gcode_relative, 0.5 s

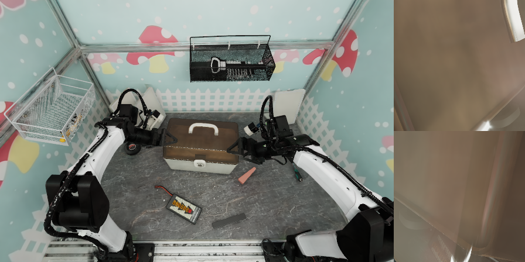R 313 -118 200, 24 71 -66, 10 -70 -71, 92. L 370 163 207, 20 -77 -61, -38 -63 68, 93. Camera -55 44 795, 63 0 -77, -1 -100 0

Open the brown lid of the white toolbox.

T1 G91 G1 X0.0 Y-0.2 Z-0.9 A0.0 B0.0 C0.0 S92.4
T2 G91 G1 X0.3 Y0.4 Z0.1 A0.3 B-0.1 C-0.3 S93.4
